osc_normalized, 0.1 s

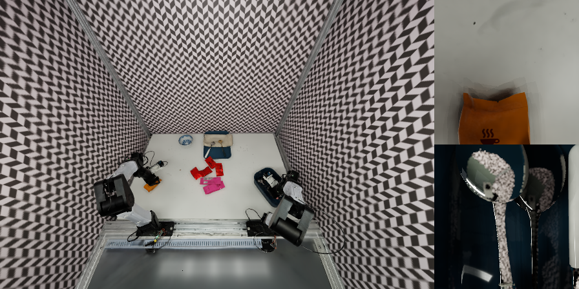R 207 -378 42, 32 18 -93, 50 -86 1, 11. L 281 376 58, 14 -15 -98, -68 -73 1, 78. Camera -112 -53 899, 63 1 -78, 0 -100 -1

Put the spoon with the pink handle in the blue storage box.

[0.000, 0.000, 0.000, -0.009, -0.001, 0.000, 1.00, 0.000, 0.000, 0.000, 0.000, 0.000, 0.000, -0.70]
